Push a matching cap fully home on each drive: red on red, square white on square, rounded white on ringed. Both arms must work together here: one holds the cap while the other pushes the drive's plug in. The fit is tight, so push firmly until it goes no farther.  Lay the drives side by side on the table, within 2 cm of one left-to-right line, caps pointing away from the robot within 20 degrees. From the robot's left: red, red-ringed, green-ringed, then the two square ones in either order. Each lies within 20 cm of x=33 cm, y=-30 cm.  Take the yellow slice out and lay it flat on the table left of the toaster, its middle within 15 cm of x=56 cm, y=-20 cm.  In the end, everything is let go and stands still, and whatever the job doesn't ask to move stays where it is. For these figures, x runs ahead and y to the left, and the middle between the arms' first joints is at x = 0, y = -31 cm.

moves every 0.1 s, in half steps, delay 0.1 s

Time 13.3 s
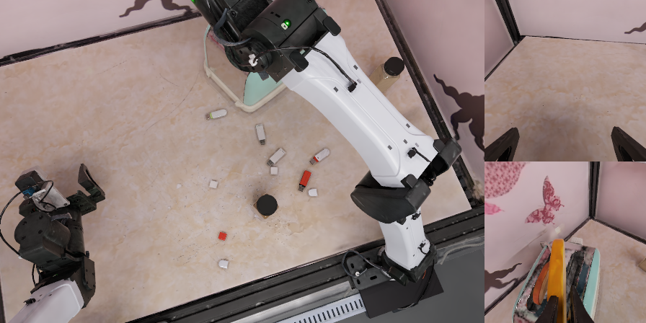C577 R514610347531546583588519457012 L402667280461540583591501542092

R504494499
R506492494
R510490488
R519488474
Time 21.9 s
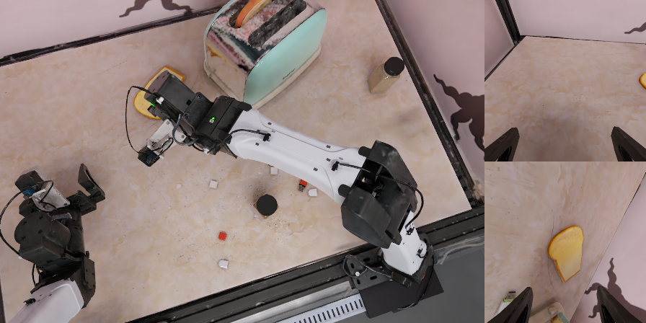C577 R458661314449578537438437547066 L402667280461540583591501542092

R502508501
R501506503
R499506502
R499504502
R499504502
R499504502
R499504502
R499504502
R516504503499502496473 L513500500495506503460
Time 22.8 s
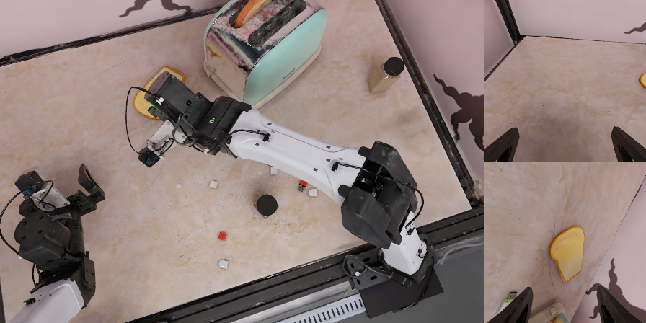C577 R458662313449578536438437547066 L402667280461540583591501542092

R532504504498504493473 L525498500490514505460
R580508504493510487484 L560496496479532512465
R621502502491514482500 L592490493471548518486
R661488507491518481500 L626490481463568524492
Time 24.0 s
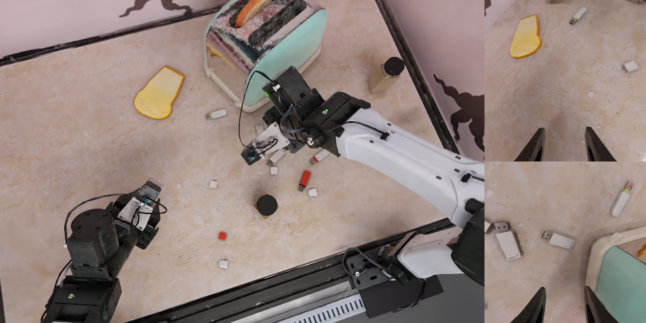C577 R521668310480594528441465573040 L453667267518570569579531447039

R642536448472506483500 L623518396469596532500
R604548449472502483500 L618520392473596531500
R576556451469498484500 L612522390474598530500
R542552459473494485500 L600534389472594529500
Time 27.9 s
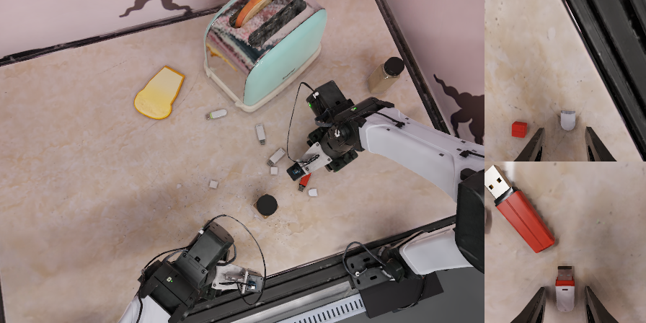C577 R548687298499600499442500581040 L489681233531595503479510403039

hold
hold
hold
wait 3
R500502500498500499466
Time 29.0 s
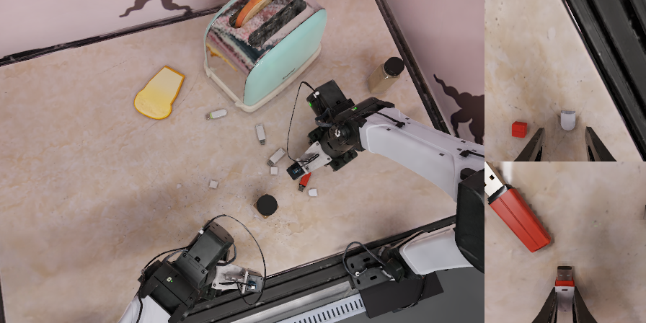C577 R548687298499600500442499581016 L489681233531595503479510403039

R498482506506500502491
R491456514514500509490
R485430522525500514490
R452412531537498537490
R422410534541494555490
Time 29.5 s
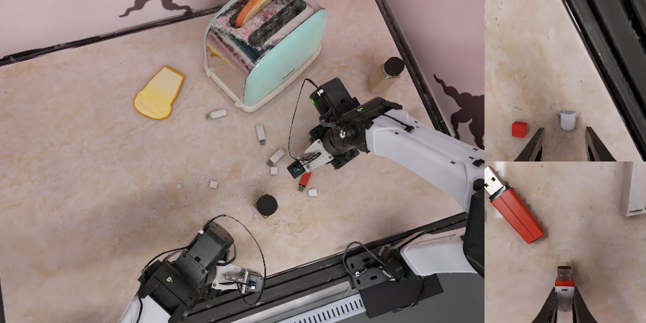C577 R547681300494600507442491581016 L489681233531595503479510403039

R383424532541484576490
R351430535540476588490
R332426535541466597490
R320412534542458599490
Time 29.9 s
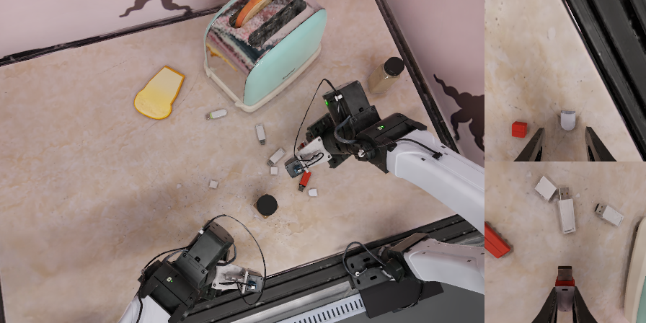C577 R535674303465591522445461574016 L489681233531595503479510403039

R323394528545452602490
R328384519546448600490
R340380502547440597490
R349372486548436595490
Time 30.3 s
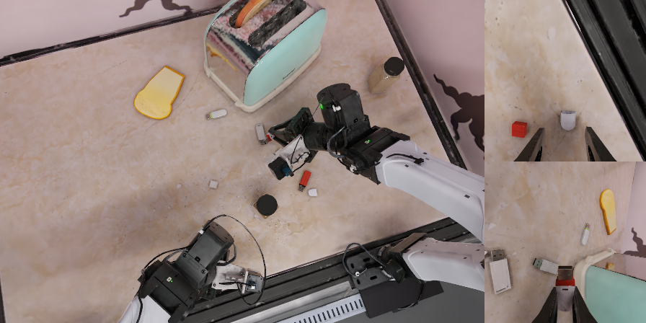C577 R513667306427564524455428554016 L489681233531595503479510403039

R362362471553430592490
R375360459554426588490
R397372453553430577490
R414380454554434569490
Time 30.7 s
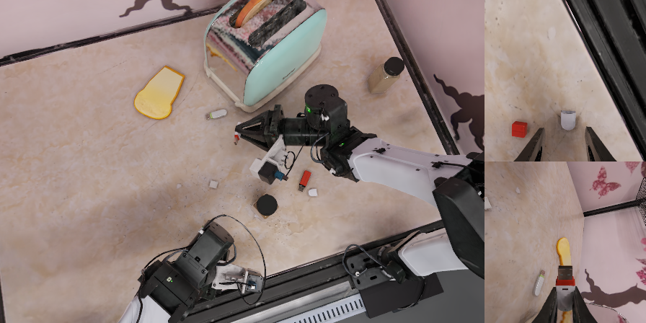C577 R494658303405529505473408528016 L489681233531595503480510403039

R439394460545448556490
R459414464537460543490
R477434472526474529490
R485448483519484521490
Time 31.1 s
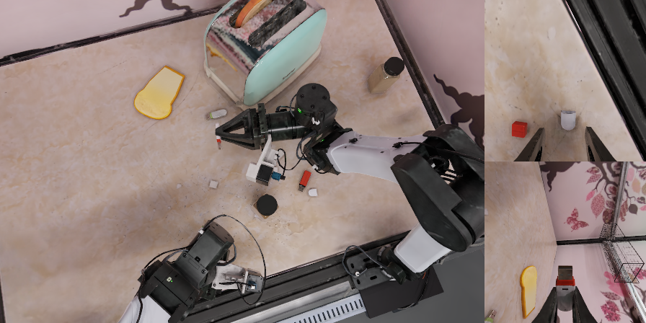C577 R486649298401508486491401508016 L489681233531595503480510403039

R488460490512490514490
R489468494509494511490
R489472496508494509490
R489472496506496508490
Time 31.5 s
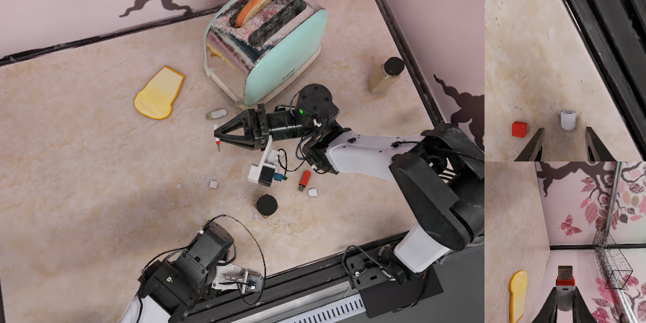C577 R485646297402505483495400503016 L489681233531595503480510403039

R490478497504496508490
R494486498
R498494499
hold
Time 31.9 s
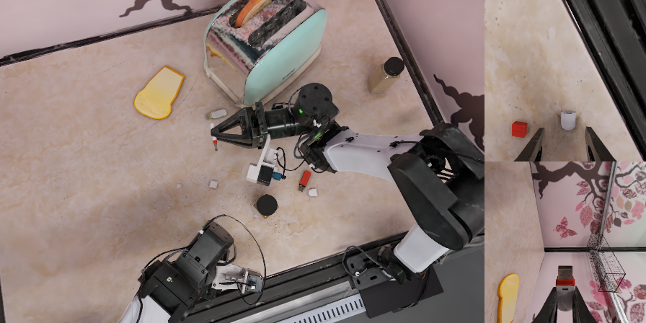C577 R484643297402502481498400501016 L489681233531595503480510403039

hold
hold
hold
L501508504494500505500
L501516509489502509500
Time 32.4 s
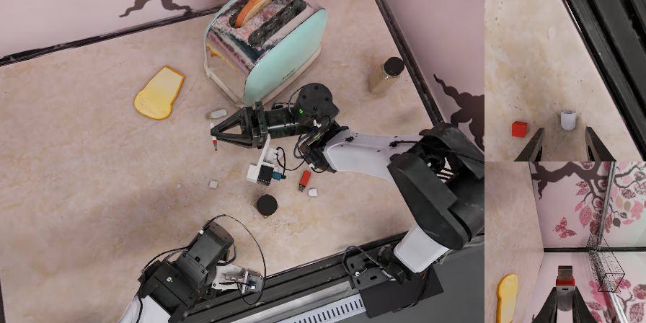C577 R484643297402501480499400501016 L489681233530595503479509403039

L500520506486502510500
L496520499489502509500
L490516491490502505500
L490514491492502506500
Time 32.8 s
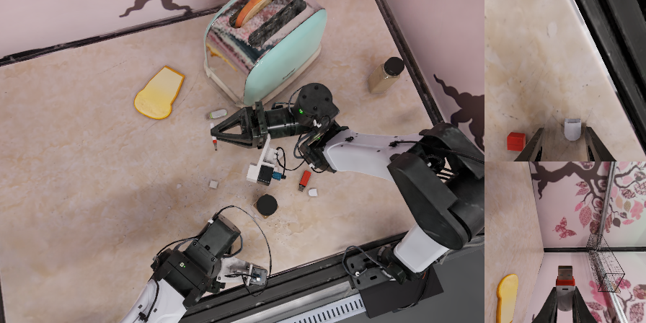C577 R484643297402501480499400501016 L490685234526596498478503402039

L492510491492500504500
L492508491494500505500
L495502494
L495502496
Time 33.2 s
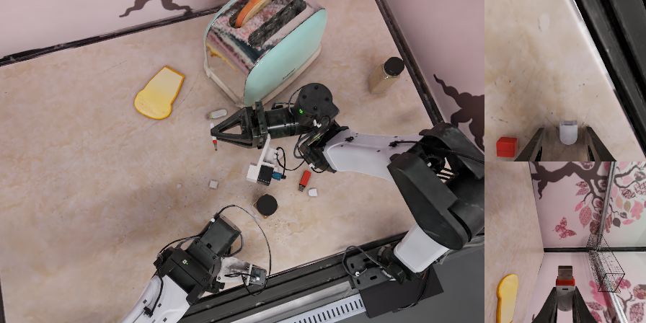C577 R484643297402501480499400501016 L489686233524597495478501402039

L495502496
L495502496
L497500497
hold
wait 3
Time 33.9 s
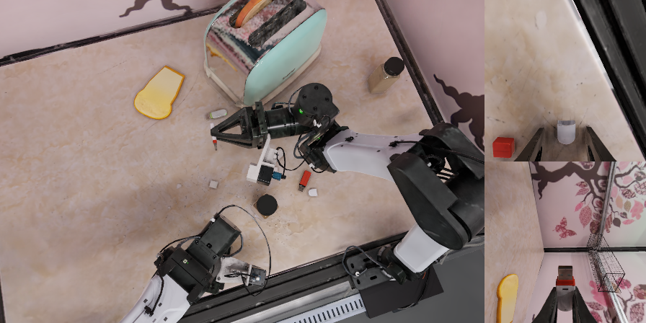C577 R484643297402501480498400501016 L489687233524597494478500402039

L500502500498500499466
L500502500499500497466
L500504500499500497484
L500502500501500498491
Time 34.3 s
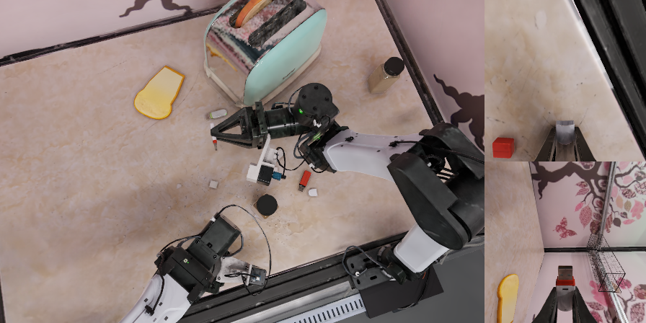C577 R484643297402501480498400501016 L489687233523597494478499402016

L503492503503500497491
L505484506506500494491
L511458512515500486490
L519434521524498478490
L524416537524478464490
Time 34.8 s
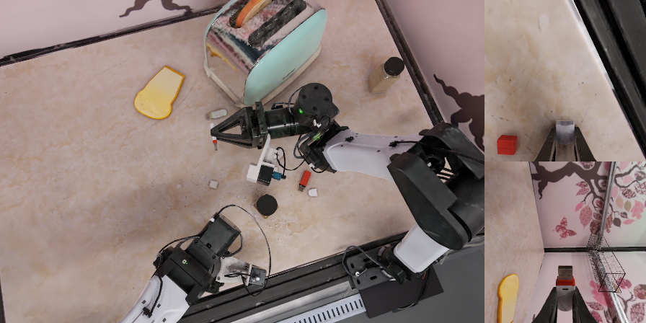C577 R484643297402501480498400501016 L490684233526597497478503402016

L523416547519458453490
L521434559500430441490
L521446565484414432490
L523450574472406422490
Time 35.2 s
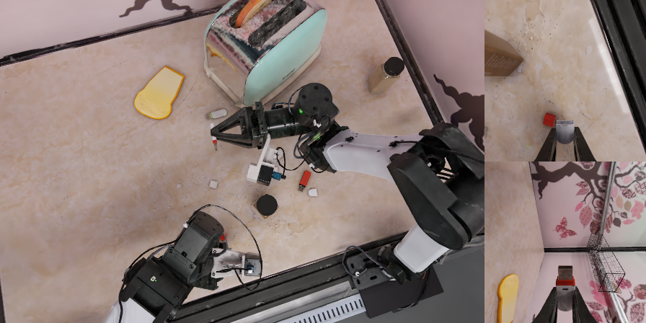C577 R484643297402501480498400501016 L491673241543589513502513401016

L525444581468404415490
L524432585464410407490
L522422589463414403490
L518414590461424398490
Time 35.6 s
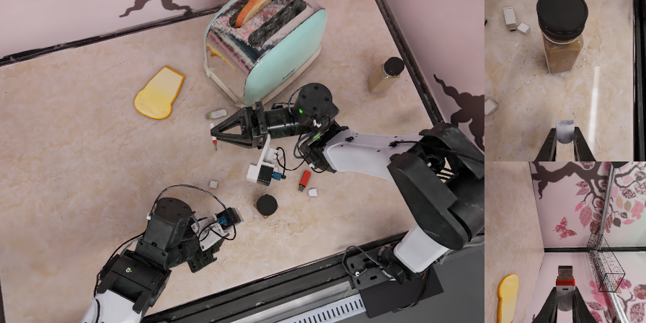C577 R484643297402501480498400501016 L491669253562574526551487415016

L513416586457432396490
L503416578451442395490
L496410572451450395490
L490402566451462395490
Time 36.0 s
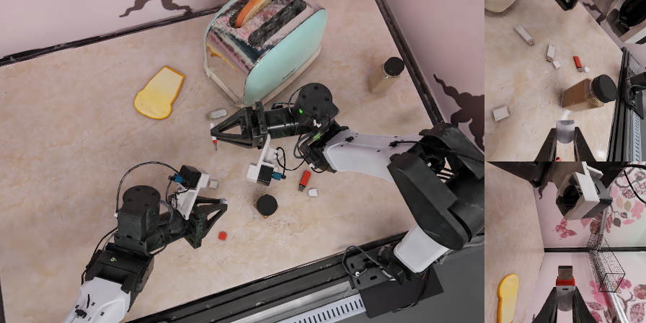C577 R484643297402501480498400501016 L489662266577550539564443448016

L485398560451472397490
L481398553451482401490
L479400546452492405490
L493410536460500420490
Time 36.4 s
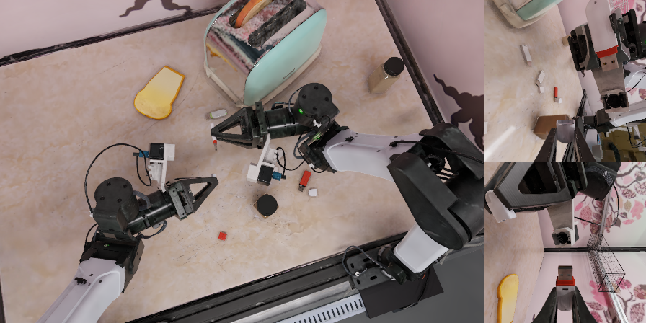C577 R484643297402501480498400501016 L485654277585524546535408483016

L505416531468506434490
L522424524487508456490
L528436517500506473490
L523452505507504485490
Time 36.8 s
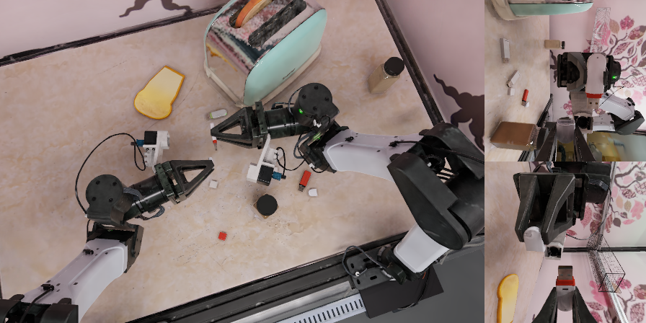C577 R484643297402501480498400501016 L485648283589508545506400505016

L517466499509504492490
L506474500510500495490
L501476503511500497490
L502476501511500497490
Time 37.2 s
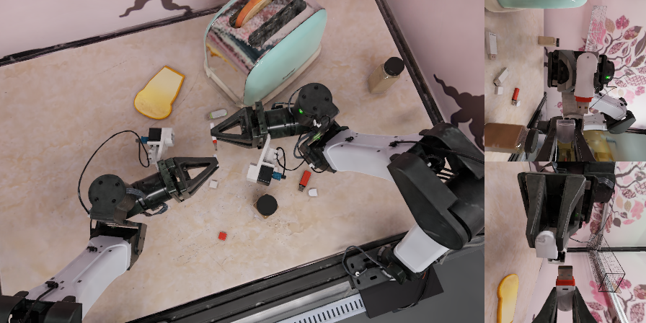C577 R484643297402501480498400501016 L487646283590505543502400506016

L504478501511500497490
L502480501511500497490
L502484501509500499490
L502490501506500500490
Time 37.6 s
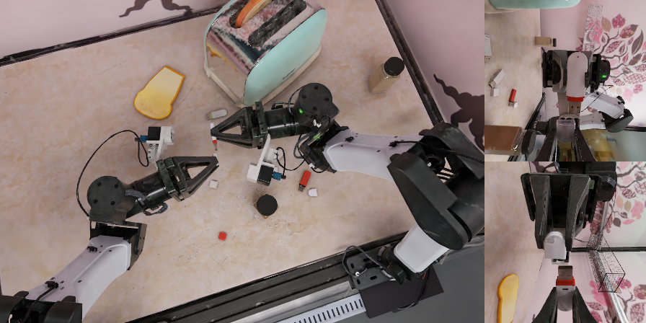C577 R484643297402501480498400501016 L487644283590503543501400503016

L502496501
hold
hold
hold
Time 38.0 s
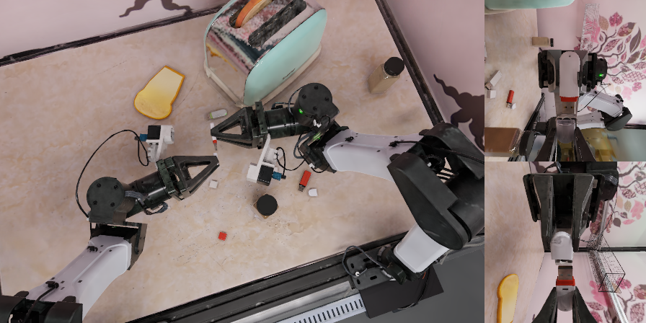C577 R484643297402501480498400501016 L487643283590502543501400501016

R496500499508500500490
R495500496516500503490
R496500492516498503490
R497500491512496502490
R499500491506496502490
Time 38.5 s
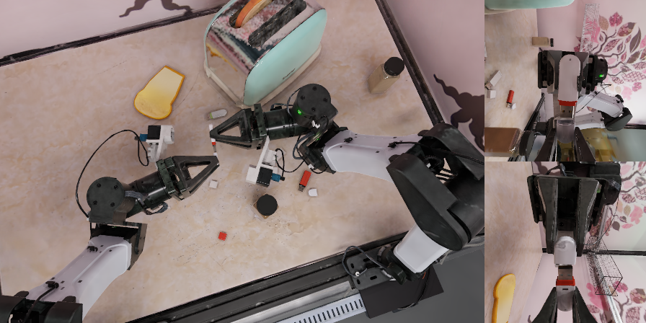C577 R483643296402502480499400496016 L487643283590502543501400501016

R500500492502496501490
R501500490502494501490
R500500487502494501490
R500500487502494501490
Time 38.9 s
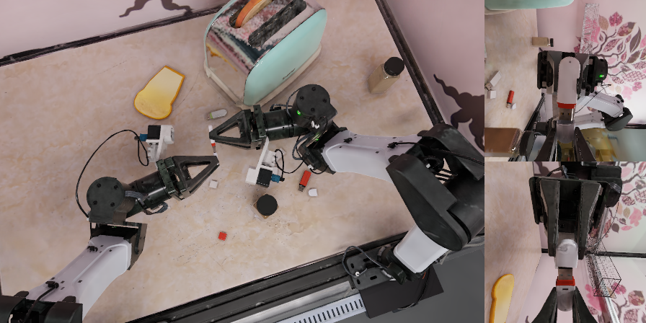C577 R483643295402502479500400494016 L487643283590502543501400501016

R501500490
R502500492
R502500494
R502500494
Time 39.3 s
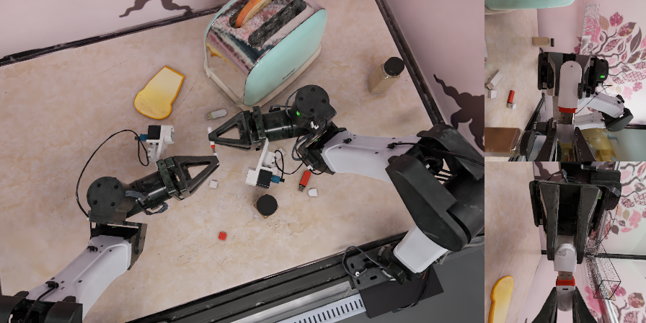C577 R483643294403502478500400494016 L487643283590502543502400501016

R502500494
R501500496
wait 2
R498502479496496501490 L489496513504488499490
R496506461491492501490 L478494529507476498490
R496508419492476500490 L454488555509460497490
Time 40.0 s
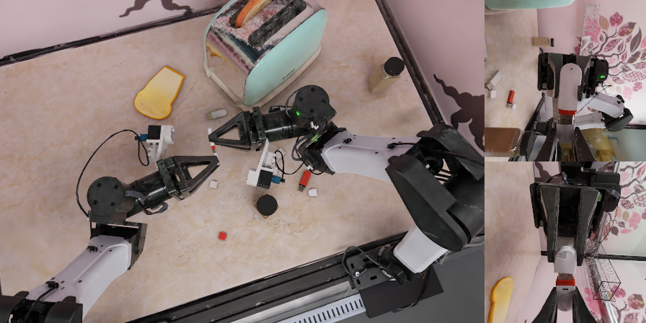C577 R483643294403501477500400494016 L487643284590502543502400501016

R495512381490458499490 L429482578509448497490
R497514355490446497490 L414480595509440497490
R499516328491432495490 L396474612512430495490
R505516309493420496490 L384470623512424495490
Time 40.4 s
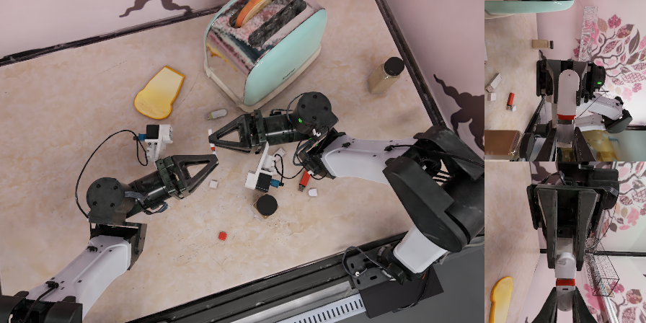C577 R483643293402500481501400496016 L487643284590501544501400500016

R510518287495410494490 L372468634512420495490
R514518274493404496490 L362462639514410494490
R517516264489400494490 L349458648519400493490
R524514256491390495490 L342454656519396493490
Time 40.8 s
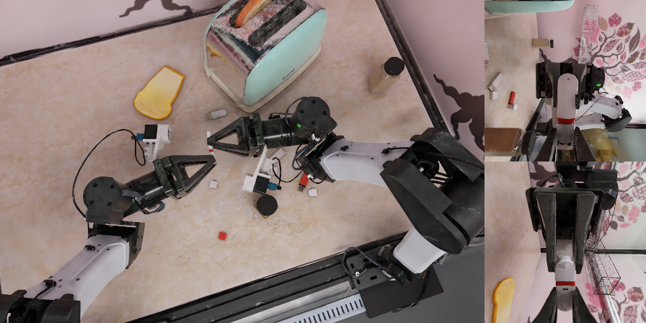C577 R482643292402499482502400498016 L486643284590501543502400500016

R530516245493380496490 L335452664519396491490
R528522245500382494490 L331458663513390492490
R526526244506384494490 L327462664509386492490
R530524245506382494490 L331460665509386490490
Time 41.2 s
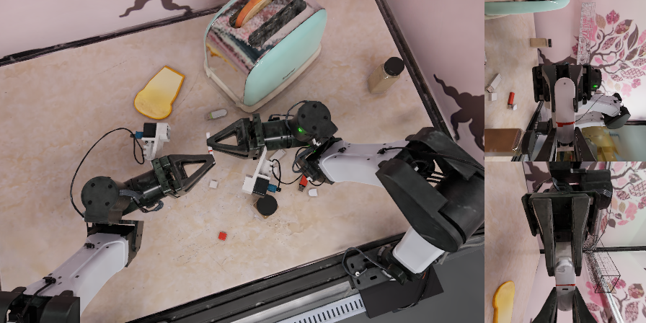C577 R482643291402497482503400501016 L485642284591500542501400498016

R535520247504380493490 L335456666509388490490
R529516272502392494490 L357460650509398492490
R521514299502406494490 L378464636511408493490
R514512354504430495490 L419474605506430494490
R510508409504454493490 L458484573504452495490
R510506442506468495490 L480490550503464497490
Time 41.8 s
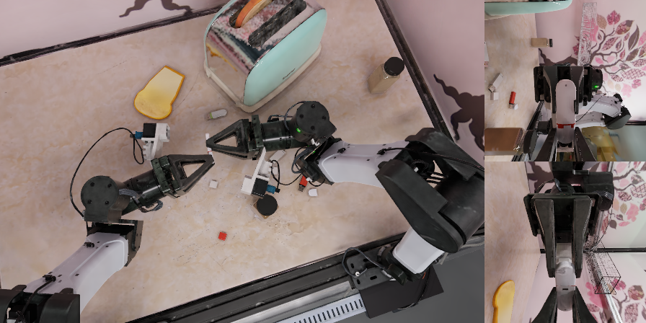C577 R482643291402498483502400499016 L485643284591501542501400498016

R510504476506482495490 L499496529501478498490
R507502483505486497490 L502498521501482498490
R504502489503490497490 L502498515499486497490
R502500486501492498490 L495498515501486498490
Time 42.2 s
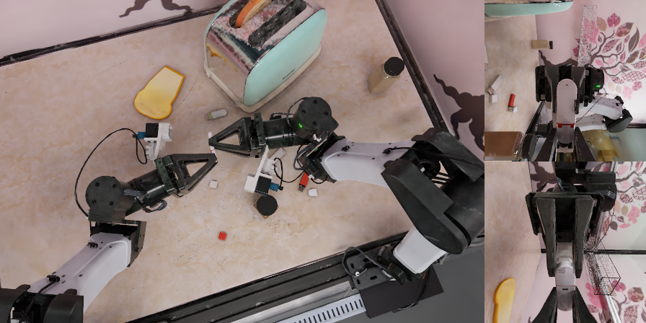C577 R483644292402499481501400497016 L487643285590501544502400498016

R500502485501492498490 L493498515501488498490
R498502485501492498490 L491498514501488498490
R498500485501492498490 L492498512501488498490
R499502483501492498490 L491498514501488498490
R499502483501492498490 L492498512501488498490
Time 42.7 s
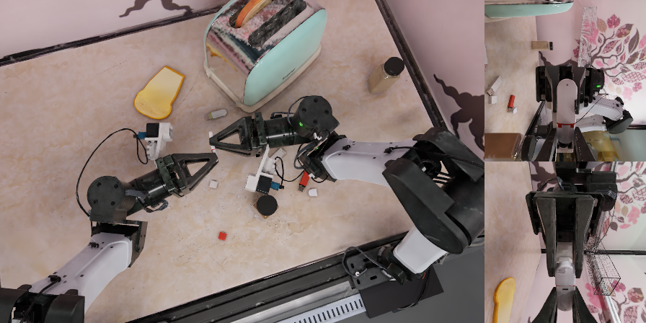C577 R483644292402500481501400497016 L487643285590501545502400499016

R499500483501492498490 L492498512501490498490
R498500485501492498490 L492498512501490498490
R498498485500492500490 L492496512501492498490
R498500485500492500490 L492496512501492498490
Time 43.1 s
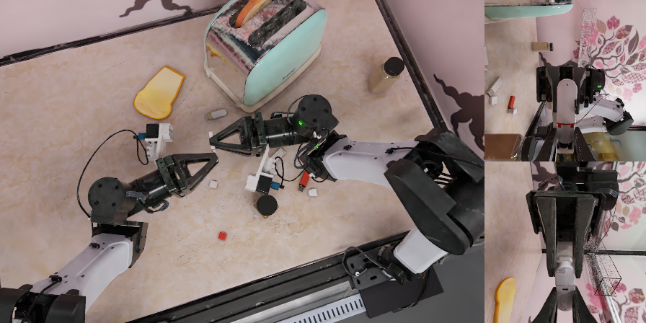C577 R483644292402500481500400497016 L487643285589501546501400498016

R498500485500494500490 L494498511501492498490
R498500485500494500490 L495498509500494500490
R498502485500494500490 L495498509
R498502485500494500490 L495498509
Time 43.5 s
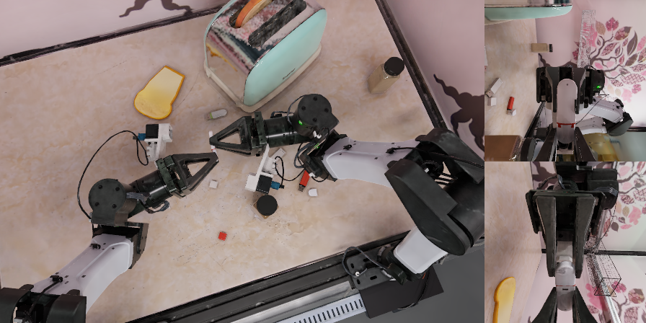C577 R483644292402501481500400497016 L487643285589500546501400498016

R498502485500494500490 L495498509
R498502485500494500490 L495498509
R498500485500494500490 L495498509
R498500485500494500490 L495498509
R498502485500494500490 L495498509
R498502485500494500490 L495498509
R498502485500494500490 L495498509
R499504470498488499490 L486496519500490500490
R497506457499482497490 L474492530502482501490
R498512413497464495490 L446484559504466499490
R500518372495446494490 L419476586507450498490
R505522344494434494490 L399470602509438497490
R509524316494422494490 L377464617509428497490
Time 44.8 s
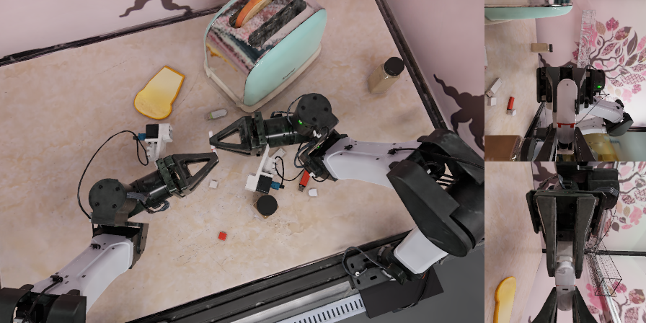C577 R483644292402501481500400496016 L487643285589500546501400498016

R515528297494412494490 L363462629510422495490
R523532279494400492490 L351458640510416495490
R526528265490396493490 L337452646514404494490
R528522249485394493490 L323444650521392494490
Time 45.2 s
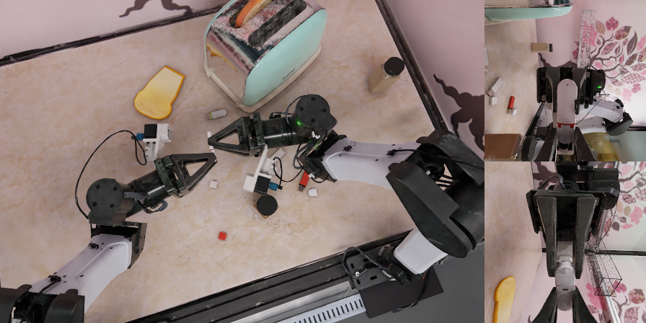C577 R483643292402501482499400496016 L486643285589500546501400498016

R540524238483382493490 L316442660521392494490
R550526226484370491490 L310440671519394493490
R546536225491372489490 L302446669513386492490
R541546222495376488490 L297454667505380491490
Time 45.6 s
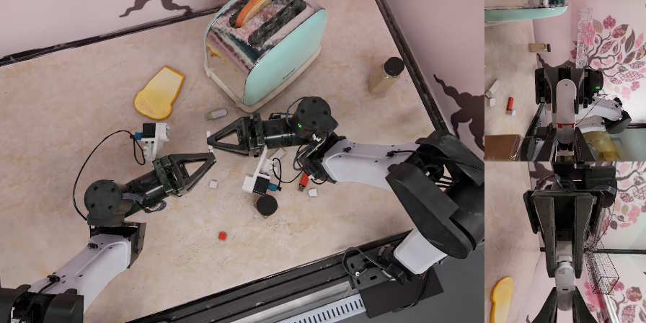C577 R482642292401500483501400496016 L486642285589499545501400496016

R547546223495370488490 L301454672505384491490
R555546224495366488490 L304454676507388492490
R547540251488382490490 L333458659507398492490
R536534279486396491490 L357462642506408494490
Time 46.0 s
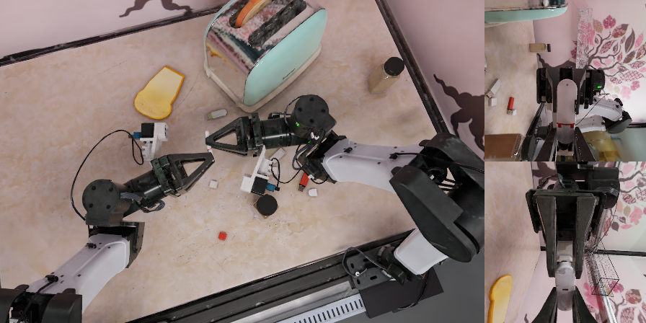C577 R482642292401502483500400493016 L485642285589499545501400496016

R524528336487422494490 L403474608504432495490
R513520393490448497490 L447486576501454498490
R511516430492464498490 L471494552499470497490
R509514465494478498490 L491500529496482499490
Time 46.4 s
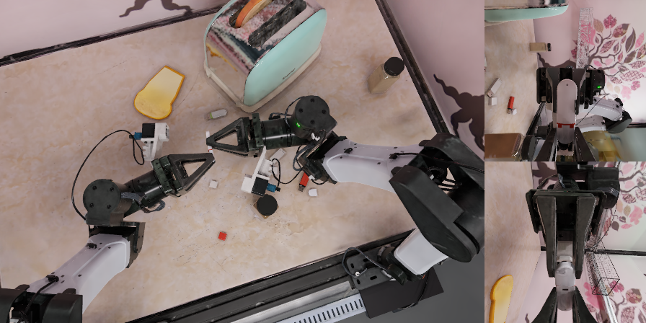C577 R482642292401501484500400494016 L485642285589499545501400496016

R508512475494482498490 L495502523496486499490
R505512483494486498490 L499504516496490501490
R502512480494488498490 L493504515496490501490
R500512479494488498490 L491504514496492501490
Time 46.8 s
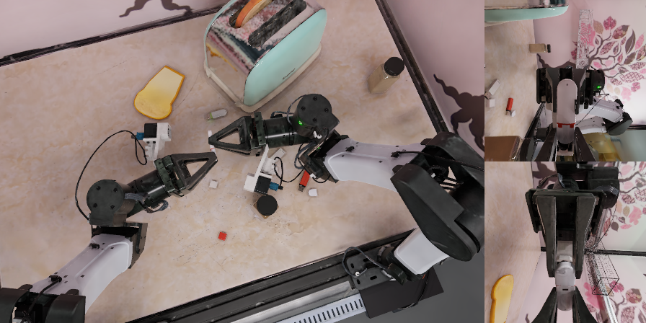C577 R483642292402501483500400494016 L487642285589499546501400496016

R500512479494488498490 L489504513496492501490
R500512479496488499490 L489504513496492501490
R500512479496488499490 L489504513496492501490
R500512479496488499490 L489504513496492501490
R498512479496488499490 L489504513496492501490
R500512479496488499490 L489504513496492501490
R500512479496488499490 L489504513496492501490
R500512479496488499490 L489504513496492501490
R499512477496488499490 L489504513496492501490
R498512479496488499490 L489504513496492501490
R500512479496488499490 L489504513496492501490
R499506489498494499490 L496502507498496499490
R500500500500500500490 L500500500500500500490
L500500500500500500519
L500500500500500500519
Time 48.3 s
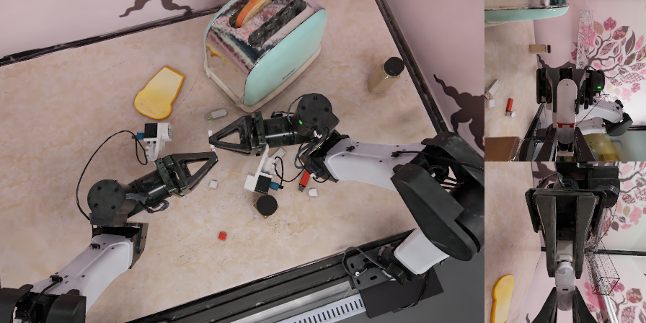C577 R483642292402501482500400494016 L487642285588499547501400496017

L500500500500500500515
R503500524500512500490 L506504487499510502500
R504498533500516500490 L510506480499514502500
R504498535500516500490 L510506480499514502500
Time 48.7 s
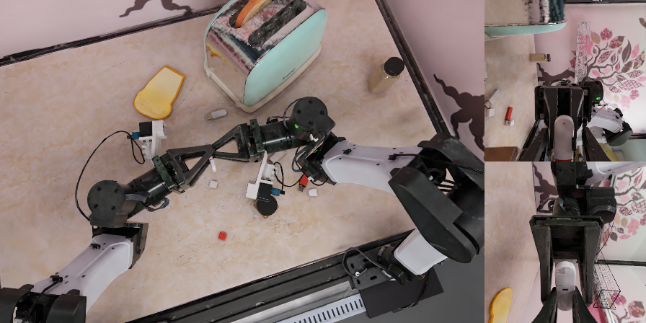C577 R482643287403502474500400494016 L485641288585498553500400496033

R504498528500514500490 L497506476499514502500
R500498519500510500490 L482506471499512502500
R504498514492508498490 L456506461497508503500
R510500509487504496490 L439504447497504503500
